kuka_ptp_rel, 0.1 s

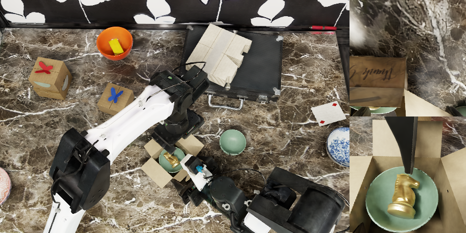R joints 52 112 18 72 5 2, 246 -9 23, 64 67 -38, 72 -69 0, 83. L joints -41 130 114 -75 8 -86, 313 -1 68, -12 -10 -99, 71 -71 -1, 75. Camera -1 -3 939, 40 2 -92, 1 -100 -2

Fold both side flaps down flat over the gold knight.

R: GRIP(80.7)
L: PTP_REL {A1 -0.01, A2 -0.24, A3 -0.11, A4 -0.01, A5 0.00, A6 -0.01}
L: GRIP(75.9)
